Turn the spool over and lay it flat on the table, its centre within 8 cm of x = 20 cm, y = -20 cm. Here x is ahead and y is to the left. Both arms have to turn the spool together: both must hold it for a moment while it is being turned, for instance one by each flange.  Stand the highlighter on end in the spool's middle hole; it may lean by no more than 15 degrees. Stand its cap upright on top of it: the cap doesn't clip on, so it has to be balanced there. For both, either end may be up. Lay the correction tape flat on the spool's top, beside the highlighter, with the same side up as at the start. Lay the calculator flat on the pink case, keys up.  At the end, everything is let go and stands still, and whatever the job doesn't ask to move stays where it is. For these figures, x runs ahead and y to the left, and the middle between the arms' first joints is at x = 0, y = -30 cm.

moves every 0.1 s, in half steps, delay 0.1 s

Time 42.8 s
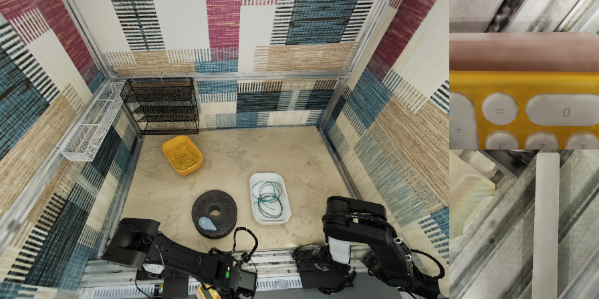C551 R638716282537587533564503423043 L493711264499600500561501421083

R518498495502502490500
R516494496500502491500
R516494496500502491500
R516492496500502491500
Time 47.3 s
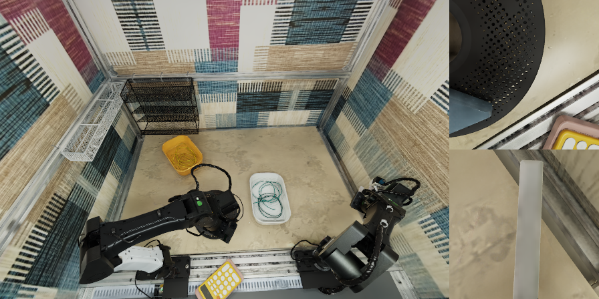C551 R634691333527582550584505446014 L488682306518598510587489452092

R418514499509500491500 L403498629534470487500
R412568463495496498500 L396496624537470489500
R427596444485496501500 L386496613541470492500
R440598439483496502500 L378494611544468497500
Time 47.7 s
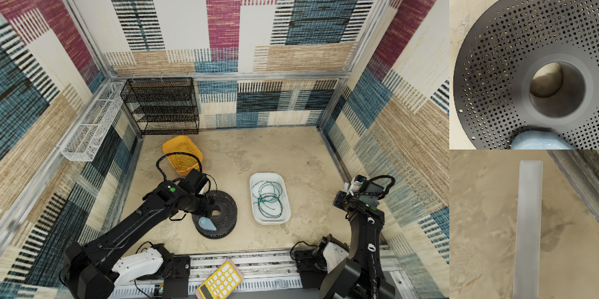C551 R618694333526580553587503451014 L469682325518595527596490473092

R460576455490496498500 L370496601544468501500
R474558469495496496500 L369496595542468507500
R487540489 L374500579537470510500
R498528501506498494500 L384502567532474510500
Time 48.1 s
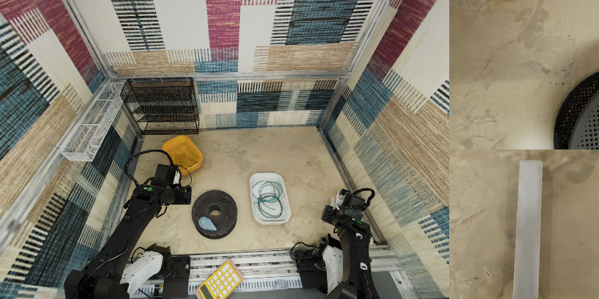C551 R609708324522585547590501455014 L444684338505590544600496498092

R506522508506500494500 L407502547527480508500
R509518513511502494500 L429504536522484507500
R511508517511502494500 L461500528518494504500
R510504515509502495500 L481498524515498503500
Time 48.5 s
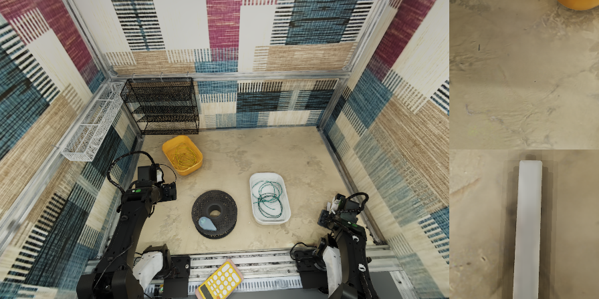C551 R607714322521587545590501456013 L428686342493587549599501514092

R509502513506502494500 L494496523514502501500
R508500511506502494500 L500496521513502500500
R507500510506502494500 L501496520512502498500
R508500507505502497500 L501496520512502498500
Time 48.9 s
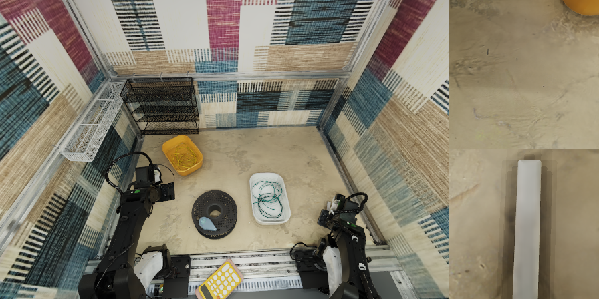C551 R608714323522586546590500456013 L426686342491586550599502514092

R508500507505502497500 L501496520511502499500
R506500508505500497500 L500496518511502499500
R506500506 L502494517511502499500
R506498506 L501494515508502498500
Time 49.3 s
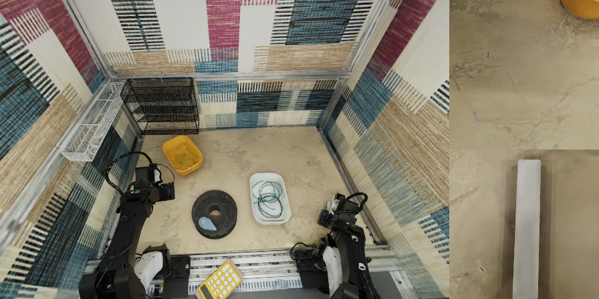C551 R608715323523585547590500456013 L426686343491585552599501514092

R505498504 L501494511506502499500
R502496504 L501494506
R500496504
R500496504
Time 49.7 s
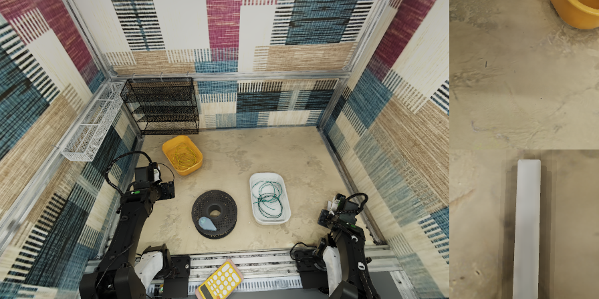C551 R608715323523585547590500456013 L426686345492584554599500514092

R500496504
R500496504
R499498503
R499498503
R499498503502500499523
R501498502502500499523
R500498500502502499514
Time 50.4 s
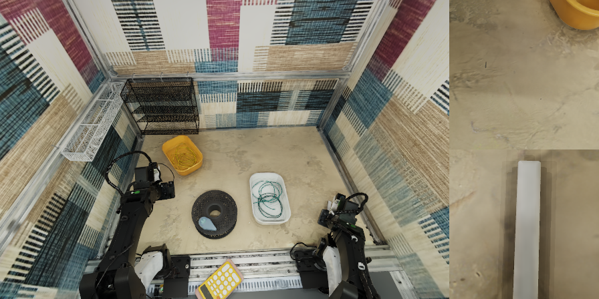C551 R609715323524585547590500456029 L426686345492584554599500514092

hold
hold
hold
R502502499
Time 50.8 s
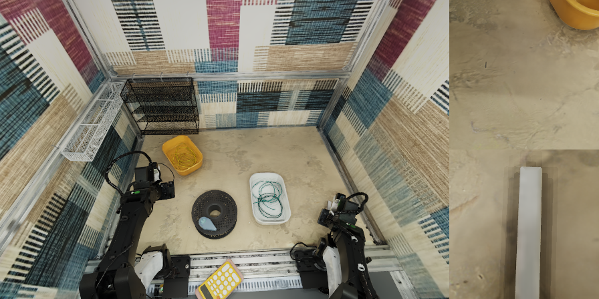C551 R609714324524584549590500456035 L426686345492583555599500514092

R504500503496500502500
R504500503479500511500
R502500504462500518500
R509484518451500524500
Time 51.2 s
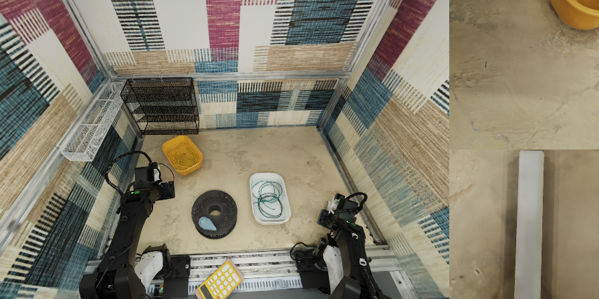C551 R608716323520589542590500456035 L426686345492584554599500514092

R514474526448500526500
R514476526444500527500
R512480518439500530500
R508482511436500532500
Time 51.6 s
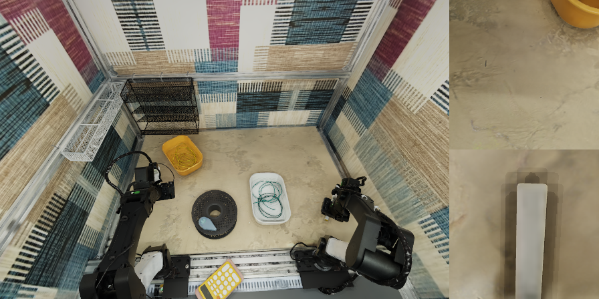C551 R611714329507599515589501455035 L426686345492584554599500514092

R506484506429500533500
R507486510433500531500
R509488513435500530500
R510496515451500524500
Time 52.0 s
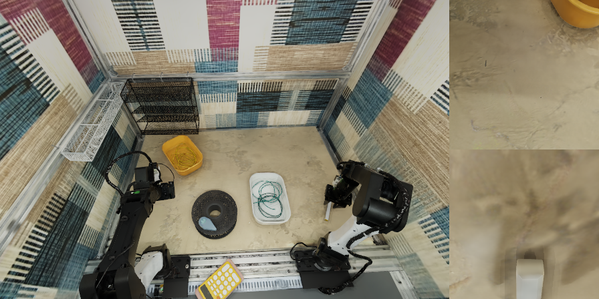C551 R616714338494599489589500455035 L426686345492584554599500514092

R508504516464498517500
R497504490473498512500
R489502476476498511500
R485498467480498509500
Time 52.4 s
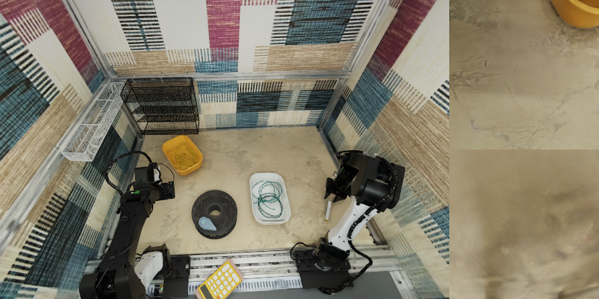C551 R619717345488597477589500455035 L426686345492584554599500514092

R486494469481498508500
R488494473481498508500
R488494473483500507500
R488494473484500508500
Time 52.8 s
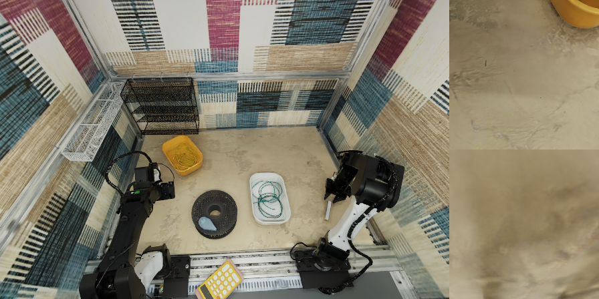C551 R619717344487596476589500455035 L426686345492584554599500514092

R489492474484500508500
R490492478486498508500
R492494481489498506500
R495494487493500504500
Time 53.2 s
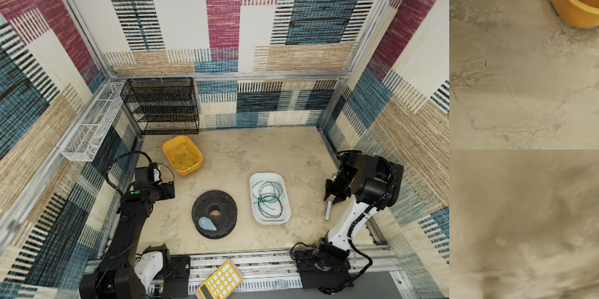C551 R618717343485595472589500455035 L426686345492584554599500514092

R497496490
R500498496
hold
hold
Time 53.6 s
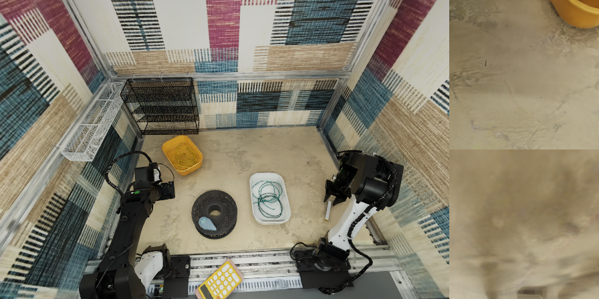C551 R617716341484594469589500455035 L426686345492584554599500514092

hold
R501502502502498499473
R501500502502498499473
R501500502502500499486
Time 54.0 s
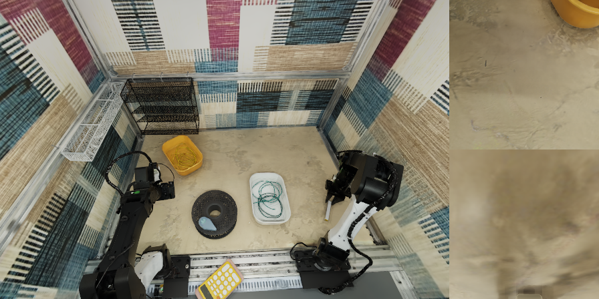C551 R617716341484594469589500455018 L426686345492584554599500514092

hold
hold
hold
R501502502500500500505
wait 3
R497488495498498501500
R493476488495498503500
R493450483500490500500
R494428480506482499500
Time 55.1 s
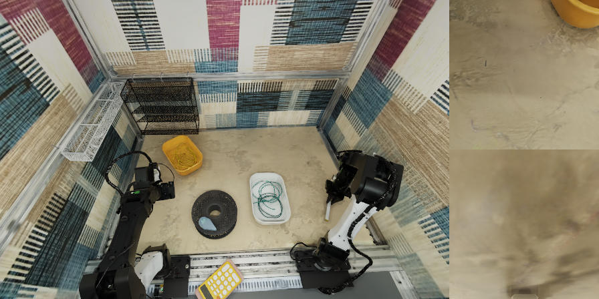C551 R617715341484593468590500456013 L426686345492584554599500514092

R484394470518470495500
R472372461527460495500
R455360476535456493500
R446358497539454493500
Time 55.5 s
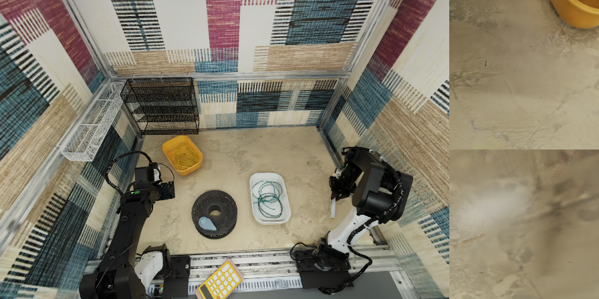C551 R616700339492598480595501468013 L426686345492584554599500514092

R431372541543454495500
R424376579549454494500
R400394610558452498500
R381408621564452502500
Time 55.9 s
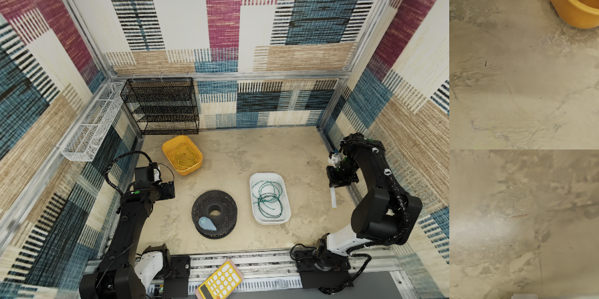C551 R606679346501600502600499493013 L426686345492584554599500514092

R359432610567450507500
R348442606572452511500
R336454588571454519500
R329466571565458524500
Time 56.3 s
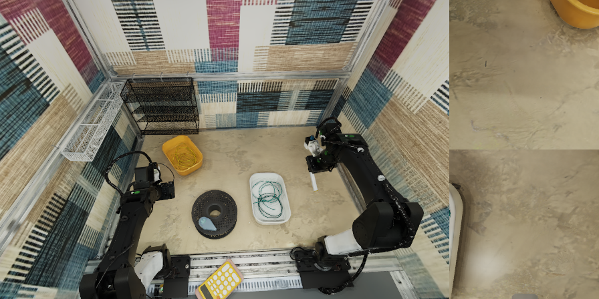C551 R583671360495596528597498524013 L426686345492584554599500514092

R323472554560460527500
R318466545560462531500
R315458531558462537500
R314450518558464541500
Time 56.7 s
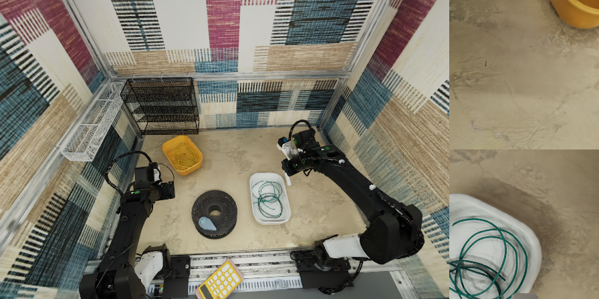C551 R556672363478587544588498548013 L426686345492584554599500514092

R317444501556464545500
R318440486554464546500
R324432472551466550500
R328422463549468553500
